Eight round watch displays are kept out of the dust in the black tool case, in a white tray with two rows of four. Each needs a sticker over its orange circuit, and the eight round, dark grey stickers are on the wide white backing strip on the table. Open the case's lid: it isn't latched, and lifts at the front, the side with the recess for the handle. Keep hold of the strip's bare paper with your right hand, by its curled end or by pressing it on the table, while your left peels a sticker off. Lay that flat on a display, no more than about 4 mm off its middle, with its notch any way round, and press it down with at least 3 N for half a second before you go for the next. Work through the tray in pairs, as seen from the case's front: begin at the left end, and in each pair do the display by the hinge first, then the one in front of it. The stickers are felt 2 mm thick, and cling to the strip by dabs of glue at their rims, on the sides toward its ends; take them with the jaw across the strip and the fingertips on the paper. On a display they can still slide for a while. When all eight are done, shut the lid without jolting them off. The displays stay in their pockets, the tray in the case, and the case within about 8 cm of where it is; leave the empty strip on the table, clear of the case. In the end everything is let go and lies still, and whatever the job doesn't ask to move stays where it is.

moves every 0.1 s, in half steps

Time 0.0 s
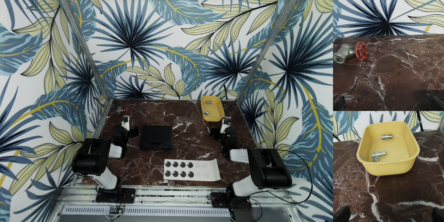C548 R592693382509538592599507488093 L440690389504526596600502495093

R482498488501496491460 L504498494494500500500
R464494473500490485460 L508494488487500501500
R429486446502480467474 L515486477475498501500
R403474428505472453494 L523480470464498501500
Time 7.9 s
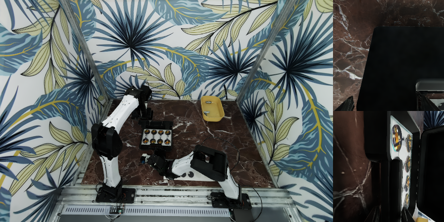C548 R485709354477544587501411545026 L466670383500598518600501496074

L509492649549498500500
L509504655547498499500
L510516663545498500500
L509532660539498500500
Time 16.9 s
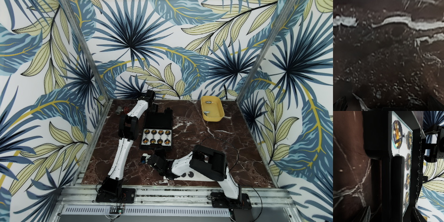C548 R486710354479543588501410544046 L468714443496587549600507496090

R505476464 L515442494508498486500
R509462451 L512402476508500488500
R508450439 L512362459508502488500
R531434426487510516500 L530356413505520490500
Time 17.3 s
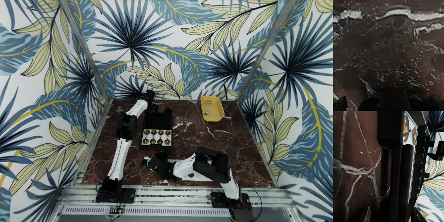C548 R490710348480547586496412547047 L467709437495588548599510494090

R553416421477524530500 L549364384503534492500
R598416438454554557500 L567390364503546492500
R631424457436578577500 L585410372505554491500
R658448466418594586500 L589416388510560487500
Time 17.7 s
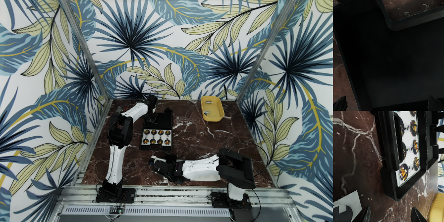C548 R505701340488563577525427564047 L472704406496594533592516466090

R674470466406602588500 L588414397512564487500
R670480457399602589500 L588416397510570487500
R656482448398600591500 L591422391506574487500
R641478443401596592500 L592434384502580489500
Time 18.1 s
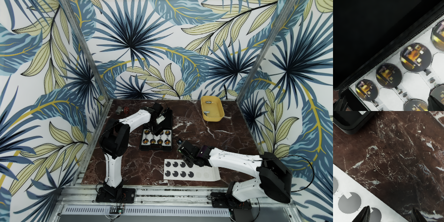C548 R540700340494589544581479554047 L481701382500597525569518430090

R629474441402592594500 L589444377496582491500
R606490441409580591500 L590452373493584492500
R581506445415570591500 L589454371489584494500
R525524454442542572500 L589458366487582494500
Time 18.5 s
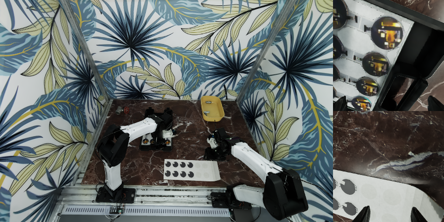C548 R568705334472596508596529497047 L491701357498599512524512404090

R483530472470518555500 L585462361483580496500
R456508492497496536500 L580478365484570493500
R465486516511494523500 L577494373484560491500
R476474531521494515500 L563510413489532483500
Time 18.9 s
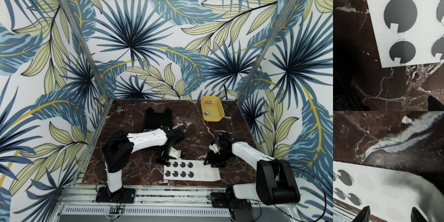C548 R566711328457590496590542486047 L498704333489599503478501403090

R482474531521494511500 L556522452495508476500
R485476527520496507500 L551512487498490473500
R487476527519496505500 L559496507500484468500
R490478523517496506500 L566484515503482464500
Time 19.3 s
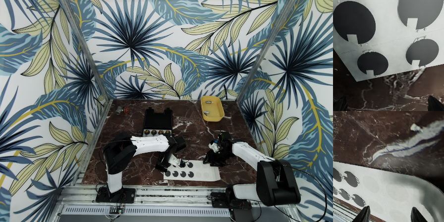C548 R565711329455589498589544487047 L497708327486599501471497404090

R493482520514498503500 L563480514502482467500
R495488515510498503500 L559480513500482468500
R497492510 L558480512501482470500
R498494507 L554480511502484471500
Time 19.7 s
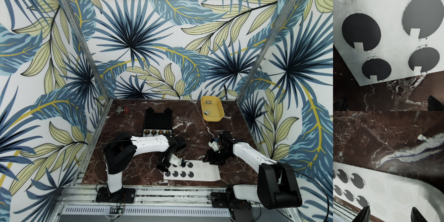C548 R564709331454589502588546490047 L499709328490599501472498404090

R499496503 L547478511501486476500
L536480510503490480500
L522482506501494487500
L508490503502496493500
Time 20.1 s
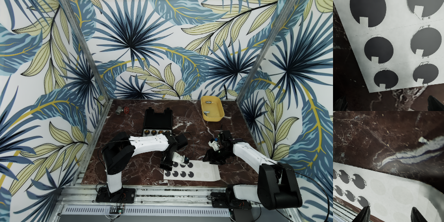C548 R564708332453588503588547491047 L505706329500600501478501403090

L499496503
L497500503
L494500502
L496500501
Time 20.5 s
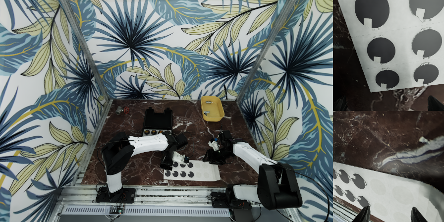C548 R564708332453588503588547491047 L505706329501600501479501402090

L496500500
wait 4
L496502500
R501516502497500499460 L496516500501502502460
R501530504497498499460 L494530500501500502460
R501542504497498499473 L494542500499500503478
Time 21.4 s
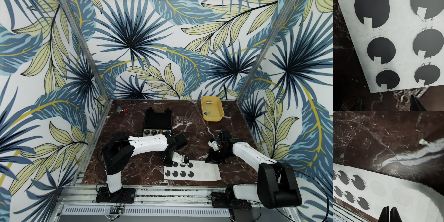C548 R564709332453588503588547491005 L505706329501600502479502402051

R502550499 L496548501
R503548492 L499546503
R505542491 L498548501
R510536487 L497546499
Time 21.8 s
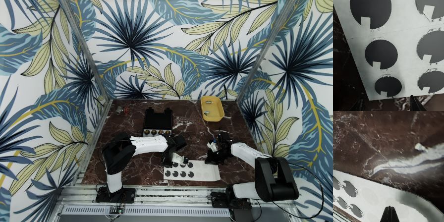C548 R564714332453588503588547492000 L504710329502600502479502402050

R513534484 L497540499
R512528482 L496534500
R515526483 L495532498
R515526483 L492530497498502505500
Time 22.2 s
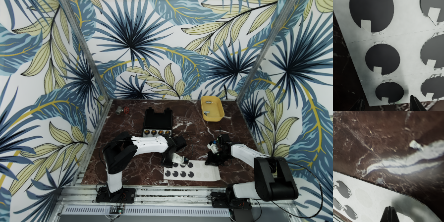C548 R564716331454588503588547493000 L505712330503600502479503402050

R515528479 L492532497498502507500
R515528477 L491532495497502508500
R514524480 L492530497497502508500
R511520483 L491528495496502506500
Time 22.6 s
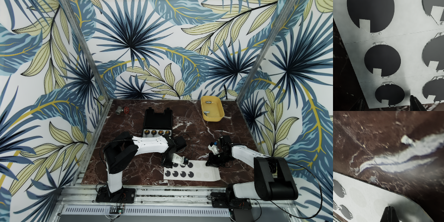C548 R565718330453588504588548494000 L505713330503600503479503402050

R511520483 L494526496498502505500
R511520483495502498500 L494524496
R511520483494502496500 L491524495498500505500
R511520483494502496500 L491522495498500505500
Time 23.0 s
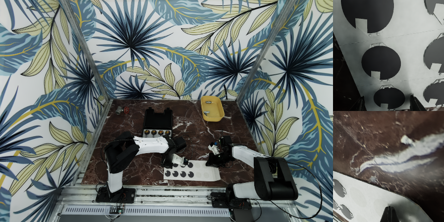C548 R565718330452587504587549494000 L505714330502600502479503402050

R509518484494502496500 L494514496
R509518484494500496500 L500506500
R507518484493500494500 L500506500
R507518484493500494500 L500506500
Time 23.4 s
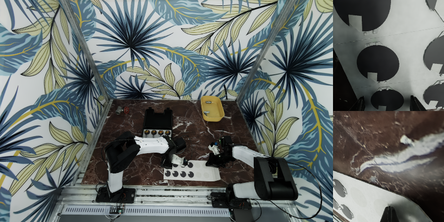C548 R565718330451587504587550493000 L504715329501600502479502402050

R509518484493500494500 L500504500
R509518484493500494500 L499504498
R509518484493500494500 L499504498
R509518484493500494500 L499504498
R507518484493500494500 L497504499
R507518484493500494500 L497504499
R507518484493500494500 L497504499
R509518484493500494500 L497504499498500501495
R509518484493500494500 L497504499498500501495
R509518484493500494500 L497504497499500503492
R507518484493500494500 L497504497499500503492
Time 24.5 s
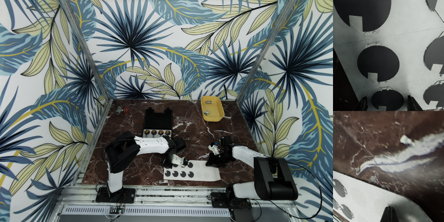C548 R565718330451587504587550493000 L504715329501600502479502402043

R509518484493500494500 L497504497499500503492
R509518484493500494500 L497504499498500501492
R509518484493500494500 L497504499498500501492
R507518484493500494500 L497504499499500503492
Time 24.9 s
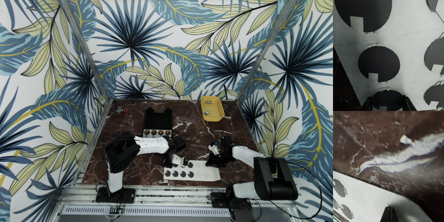C548 R565718330451587504587550493000 L504715329501600502479502402033

R509518484493500494500 L497504499499500503492
R509518484493500494500 L497504499499500503495
R509518484493500494500 L497504499498500501495
R507518484493500494500 L497504499491500504506
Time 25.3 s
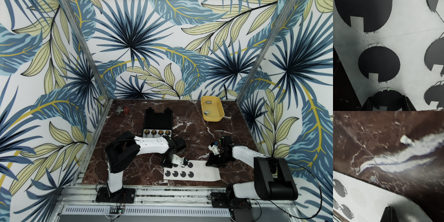C548 R565718330451587504587550493000 L504715329501600502479502402033

R509518484493500494500 L497502499483500505500
R509518484493500494500 L497500499472500506500
R509518484493500494500 L498498494462500506500
R509518484493500494500 L498496490458500508500
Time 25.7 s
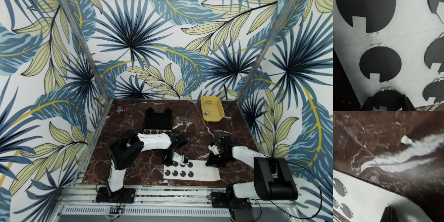C548 R565718330450587505586550493000 L504715331497600491479490403033

R509518484493500494500 L496496489458500508500
R509518484493500494500 L495476487472496505500
R509518484493500494500 L495454487482490503500
R509518484493500494500 L493406494494476502500
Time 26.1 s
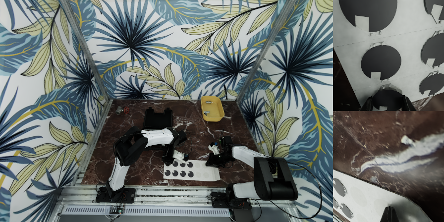C548 R565718330450587505586550493000 L505713331495598479482478404033

R509518484493500494500 L489356500497462503500
R509518484493500492500 L461362543504430505500
R509518484493500492500 L431382581510404505500
R509518484493500492500 L401426610511386511500
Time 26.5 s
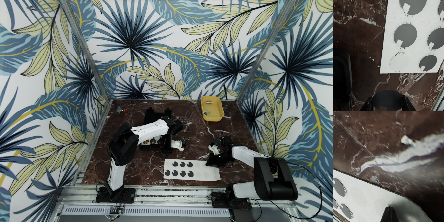C548 R565718330450587505586550493000 L499700341499598481515482403033

R511518483493500492500 L397458622511380513500
R511518483493500492500 L406470627516380513500
R511518483493500492500 L412476631518382512500
R509518484493500492500 L415482639520380512500
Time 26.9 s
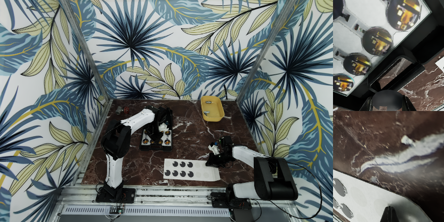C548 R565718330450587505586550493000 L482698363502599487570490429033

R511518483493500492500 L414488643520380512500
R511518483493500492500 L417494640522384513500
R511518483493502492500 L422500636522388513500
R511518483493500492500 L448514591516420509500
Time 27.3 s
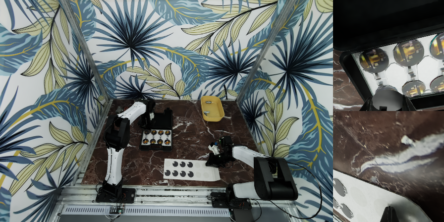C548 R565718330450587505586550493000 L468702384500600495597499478033

R511518483493500492500 L474526553513448506500
R511518483493500492500 L491512521510474503500
R509518484493500492500 L502498510507486502500
R511518483493500492500 L503488507506492500500
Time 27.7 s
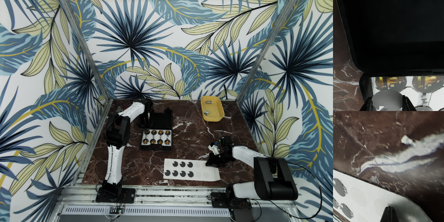C548 R565718330450587505586550493000 L465707388498600498600501493033

R511518483493500492500 L502484506504496500500
R511518483493502492500 L501484504
R511518483493500492500 L501484502
R511518483493500492500 L501484502
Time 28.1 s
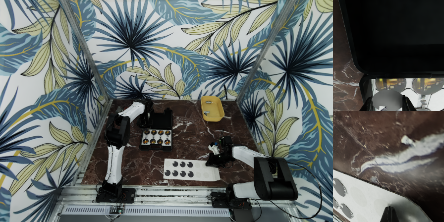C548 R565718330450587505586550493000 L465707389498600499600502494033

R511518483493500492500 L501484502
R509518484493500492500 L503484501
R509518484493500492500 L503484501
R511518483493500492500 L501486502
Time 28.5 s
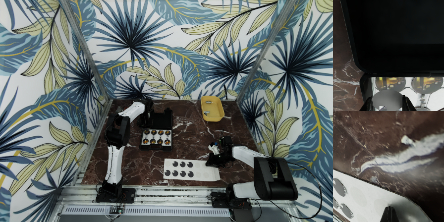C548 R565718330450587505586550493000 L465706389498600499600502495033

R511518485493502492500 L500490500
R511518483493502492500 L500490500
R511518483493500492500 L500492500
R511518483493500492500 L501492502
R511518483493500492500 L501492502
R511518483493500492500 L501494502
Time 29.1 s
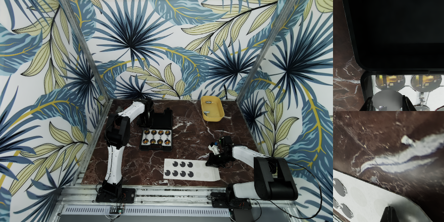C548 R565718330450587505586550493000 L465705389498600499600502495033

R511518483493500492500
R511518483493500492500
R509518484493500492500
R509518484493500492500
R511518483493500492500 L499512498
R511518485493502492500 L501522497
R511518483493502492500 L503530497
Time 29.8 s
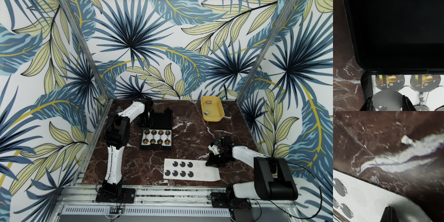C548 R565718330450587505586550493000 L466705389498600500600502495033

R511518483493500492500 L502536495
R511518483493500492500 L503530497
R511518483493500492500 L501530497
R509518484493500492500 L500530500
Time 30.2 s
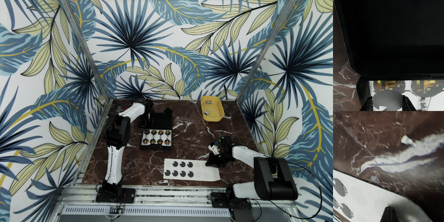C548 R565718330450587505586550493000 L466708389498600500600502494033

R511518483493500492500 L501534497
R511518483493500492500 L499534498
R511518483493502492500 L499534496
R511518483493500492500 L498530494
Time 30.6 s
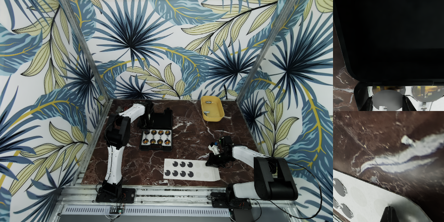C548 R565718330450587505586550493000 L466709389499600501600501494033

R511518483493500492500 L498528494
R511518483493500492500 L498526494
R509518484493500492500 L498524494
R511518483493500492500 L497524493
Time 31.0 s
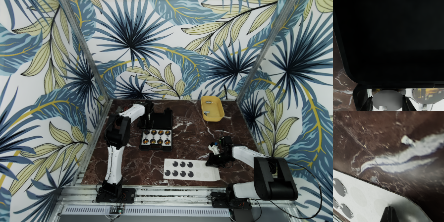C548 R565718330450587505586550493000 L466710389499600501600501494033

R511518483493500492500 L497522493
R511518483493502492500 L499518496
R509518484493500492500 L499514498
R511518483493500492500 L499512498
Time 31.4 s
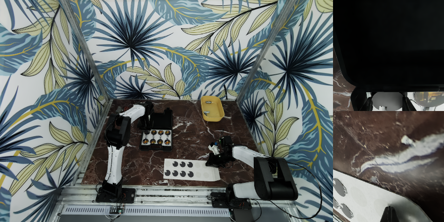C548 R565718330450587505586550493000 L466711389499600501600501494033

R511518483493502492500 L499510498
R511518483493502492500 L499506498
R511518483493500492500
R511518483493500492500
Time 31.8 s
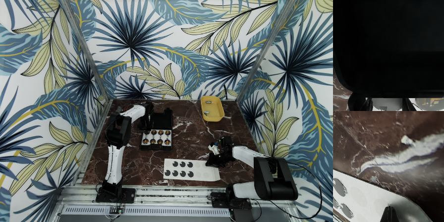C548 R565718330450587505586550493000 L466713388498600500600502494033

R511518483493500492500
R511518483493500492500
R511518483493500492500 L500500500500500500514
R511518483493500492500 L500500500500500500506
R509518484493500492500
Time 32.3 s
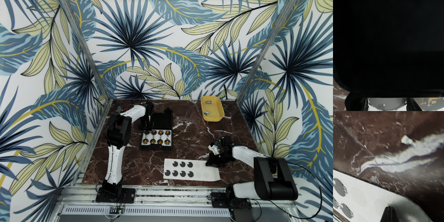C548 R565718330450587505586550493000 L466712388499600500600501494043

R509518484493500492500
R509518484493500492500
R511518485493502492500
R511518485493502492500
R511518483493502492500 L499488498
R511518483493500492500 L499478498
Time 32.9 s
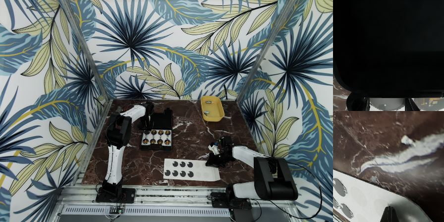C548 R565718330450587505586550493000 L466713388498600500600502494039

R511518483493500492500 L501472497500500496500
R511518483493500492500 L504466500501500491500
R511518483493500492500 L517466506503500486500
R511518483493500492500 L531464507503500481500
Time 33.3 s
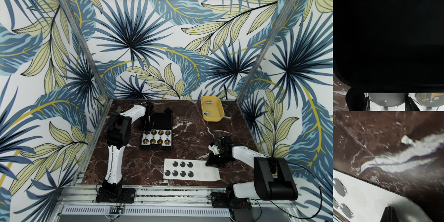C548 R565718330450587505586550493000 L466712387499600497600501494039

R511518483493500492500 L537470511505500481500
R509518484493500492500 L540476510505500481500
R509518484493500492500 L532484509505500485500
R511518483493500492500 L526490511506500487500
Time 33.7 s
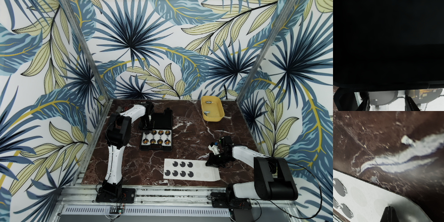C548 R565718330450587505586550493000 L469712387504600497600496495039

R511518485493502492500 L521494511506500489500
R511518483493502492500 L519498510505500491500
R511518483493500492500 L515506505503500492500
R511518483493500492500 L513512501502500495500
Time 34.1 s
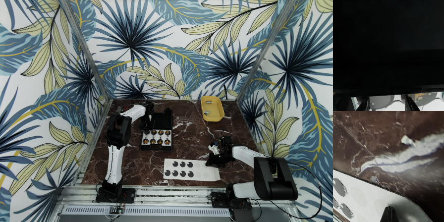C548 R565718330450587505586550493000 L469712388506600499600494495039

R511518483493500492500 L512522497502500495500
R511518483493500492500 L509532496
R511518483493500492500 L509532494
R511518483493500492500 L509532494
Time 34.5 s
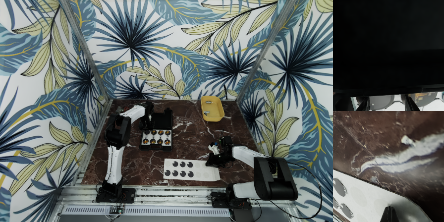C548 R565718330450587505586550493000 L469712388506600501600494495039

R511518483493500492500 L510532494
R509518484493500492500 L509532494
R509518484493500492500 L509530494
R511518483493500492500 L510532494
R511518483493502492500 L510532494
R511518483493502492500 L510530494
R511518483493500492500 L511512496
R511518483493500492500 L512492497
R511518483493500492500 L512484497
R511518483493500492500 L513474501
R511518483493500492500 L513476501
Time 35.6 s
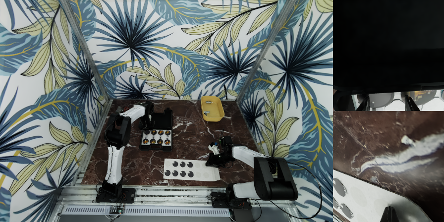C548 R565718330450587505586550493000 L469711388506600500600494495039

R511518483493500492500 L513480501
R509518484493500492500 L513486499
R511518483493500492500 L513486499
R511518483493500492500 L513486501
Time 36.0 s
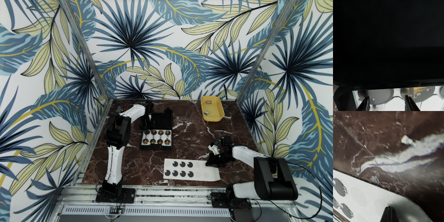C548 R565718330450587505586550493000 L469710388506600499600494495039

R511518483493502492500 L513486501
R509518484493500492500 L512488504
R511518483493500492500 L508490503
R511518483493500492500 L503492503
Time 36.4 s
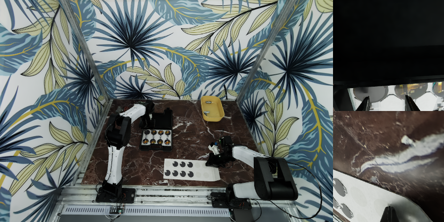C548 R565718330450587505586550493000 L471709388508600499600492495039

R511518483493502492500 L501496502
R511518483493500492500 L501496502
R511518483493500492500
R511518483493500492500
R511518483493500492500
R511518483493500492500
R511518483493500492500 L498474501502508499511
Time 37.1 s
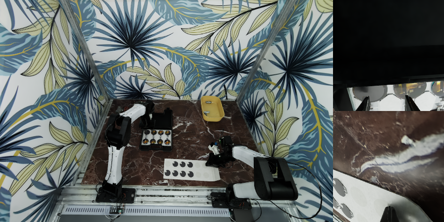C548 R565718330450587505586550493000 L471709388508600499600492495041

R509518484493500492500 L498452501502514499511
R509518484493500492500 L512424471503544501506
R511518483493500492500 L525408439503570503500
R511518483493502492500 L544430386504596505500
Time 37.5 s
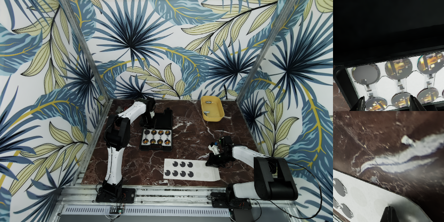C548 R565718330450587505586550493000 L473702386508600499598492482049

R511518483493502492500 L555456356507610506500
R511518483493500492500 L554490337505616507500
R511518483493500492500 L555506345506618509500
R511518483493500492500 L557510360509618505500
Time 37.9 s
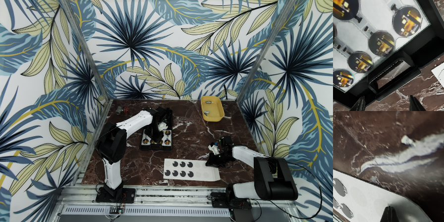C548 R565718330450587505586550493000 L485696360505600496573493432049

R511518483493500492500 L559508365512618504500
R511518483493500492500 L557506366513616501500
R511518483493500492500 L557506366513614501500
R509518484493500492500 L554522374511604502500
